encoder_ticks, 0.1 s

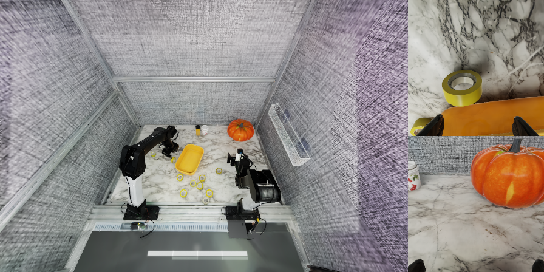R joints -1 89 12 63 -2 -2, 362 -307 98, 97 1 -24, 1 -100 3, 93. L joints -19 117 97 -69 6 -78, 370 160 84, -1 -9 -100, 86 -51 4, 65. Camera -123 -70 878, 65 0 -76, 0 -100 0
2039,3058,2183,2769,2026,2030,93,1831,3384,3157,1263,2115,1157,65

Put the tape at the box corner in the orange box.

2039,3058,2183,2769,2026,2030,93,1837,3386,3145,1246,2125,1147,66
